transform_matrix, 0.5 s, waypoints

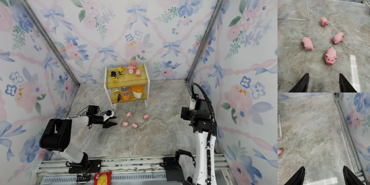R 242 -367 250, 66 -13 -74, -19 -98 0, 64. L 288 131 62, 13 -87 -48, -98 -17 5, 54. Camera -100 -71 892, 62 1 -78, -3 -100 -3
right matrix: 0.728 -0.191 0.659 0.242 -0.139 -0.981 -0.132 -0.367 0.672 0.005 -0.741 0.250; gripper: 0.064
left matrix: 0.123 -0.984 0.131 0.288 -0.464 -0.173 -0.869 0.131 0.877 0.046 -0.478 0.062; gripper: 0.054

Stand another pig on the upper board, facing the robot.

right matrix: 0.696 -0.178 0.696 0.247 -0.129 -0.984 -0.123 -0.366 0.706 -0.004 -0.708 0.259
left matrix: 0.023 -0.999 0.025 0.282 -0.429 -0.032 -0.903 0.107 0.903 0.011 -0.430 0.045
